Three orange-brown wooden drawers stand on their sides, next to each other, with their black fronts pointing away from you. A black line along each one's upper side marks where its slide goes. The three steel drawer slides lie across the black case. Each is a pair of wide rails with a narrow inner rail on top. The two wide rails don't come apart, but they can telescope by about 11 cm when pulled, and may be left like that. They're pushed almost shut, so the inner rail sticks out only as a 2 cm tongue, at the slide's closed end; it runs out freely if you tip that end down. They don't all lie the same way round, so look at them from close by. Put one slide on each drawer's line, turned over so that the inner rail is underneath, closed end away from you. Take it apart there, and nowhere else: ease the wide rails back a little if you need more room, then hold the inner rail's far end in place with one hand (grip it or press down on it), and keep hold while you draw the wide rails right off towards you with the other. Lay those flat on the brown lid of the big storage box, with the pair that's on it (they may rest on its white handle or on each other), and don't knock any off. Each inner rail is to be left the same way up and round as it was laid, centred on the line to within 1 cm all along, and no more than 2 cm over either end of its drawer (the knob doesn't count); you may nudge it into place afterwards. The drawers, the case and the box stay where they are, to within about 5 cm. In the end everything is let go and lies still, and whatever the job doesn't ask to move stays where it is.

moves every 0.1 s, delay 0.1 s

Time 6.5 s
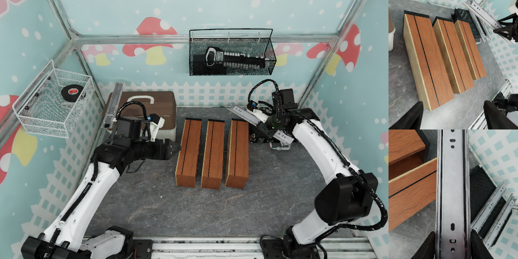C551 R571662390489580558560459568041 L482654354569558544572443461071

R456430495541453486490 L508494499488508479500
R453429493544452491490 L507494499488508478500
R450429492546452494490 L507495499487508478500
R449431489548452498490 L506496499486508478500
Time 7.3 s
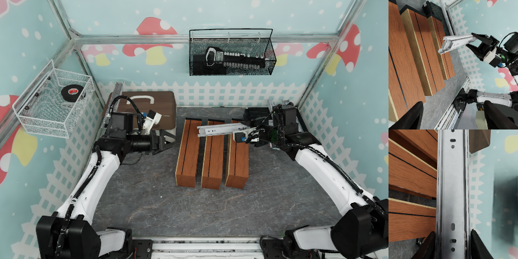C551 R547655379442553562488420558041 L486650356591533526541414469071

R455437472550451515490 L514502502485508478500
R458438470549452518490 L519502503485508478500
R461443469547452520490 L525501504486508478500
R465455472541455519490 L532500506487508479500
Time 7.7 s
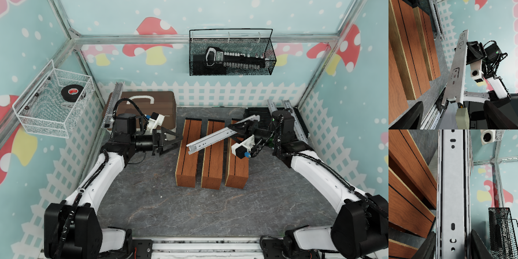C551 R534651372414528542481405525041 L491651358597517519521404480071

R468465472537457519490 L536497507488507479500
R474478483525469514490 L530495508491506482500
R478491491514479510490 L523493506493504485500
R487486493510488506490 L511491503497501490500
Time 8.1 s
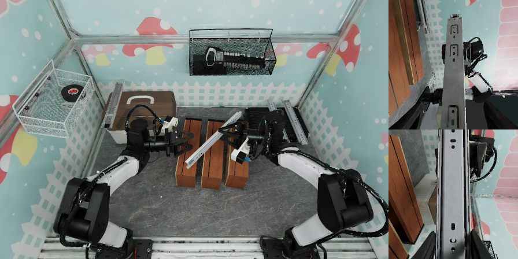C551 R524653369401510513491400503041 L502653360600501510502400493071

R495478495510493505490 L504494500499500494500
R500470495511496505490 L500499500499499497500
R500470495511497505490 L499506501497499499500
R500471496510497505490 L499510502496499500500
